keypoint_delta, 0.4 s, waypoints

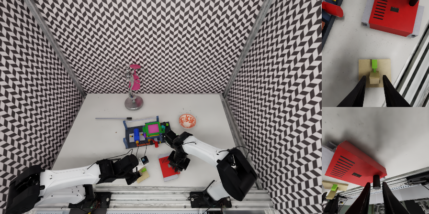R 76 826 244, -12 96 -24, 86 -2 -51, 27. L -128 841 232, 41 88 25, 50 1 -87, 35. Camera 880, -1 77 63, 100 1 0

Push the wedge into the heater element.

R505477503494500506502501501 L502499501506497498501498505
